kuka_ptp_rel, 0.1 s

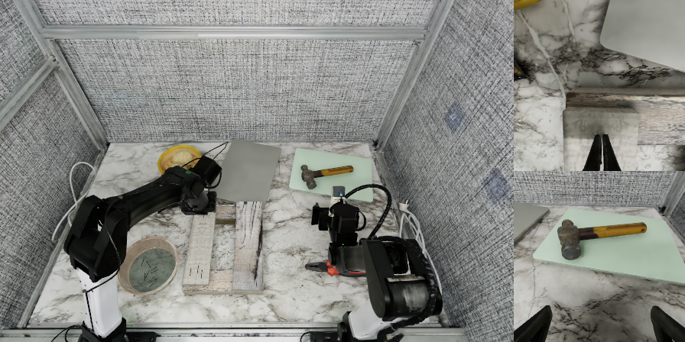R joints 3 89 22 42 5 2, 386 -307 74, 90 -7 -42, -6 -100 5, 92. L joints -30 113 86 -48 -8 -30, 380 111 67, 28 1 -96, 2 -100 0, 0. Camera -131 -64 872, 64 0 -77, 0 -100 0

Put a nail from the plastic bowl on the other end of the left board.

L: PTP_REL {A1 -0.03, A2 0.26, A3 -0.01, A4 0.13, A5 -0.07, A6 -0.03}
L: GRIP(0.0)
